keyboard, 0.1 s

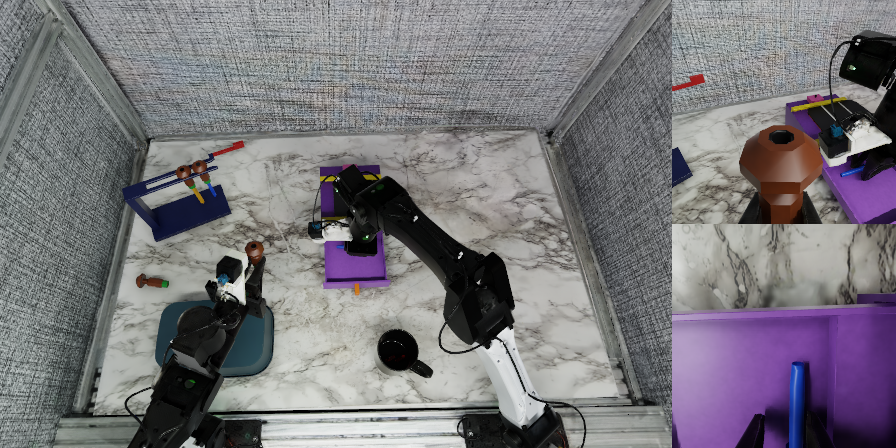R 35 867 363, -21 98 -1, 0 2 100, 24. L -152 701 264, 31 17 93, 95 0 -32, 20. Camera 914, 0 90 44, 100 0 0

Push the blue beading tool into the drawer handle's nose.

R> x1 L> x20
